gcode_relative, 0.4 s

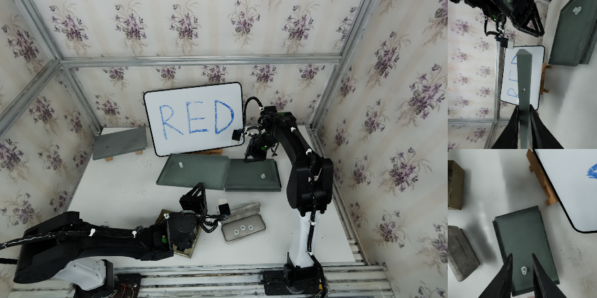R 414 -173 154, 11 49 -87, 97 -25 -2, 25. L 247 -2 208, 97 -23 -8, -11 -13 -99, 12. Camera -146 -66 863, 65 -2 -76, -2 -100 0

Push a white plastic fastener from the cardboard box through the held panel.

T1 G91 G1 X0.0 Y0.0 Z0.0 A0.0 B0.0 C0.0 S25.6
T2 G91 G1 X-8.5 Y-7.4 Z-34.7 A4.2 B-2.1 C-1.7 S0.0
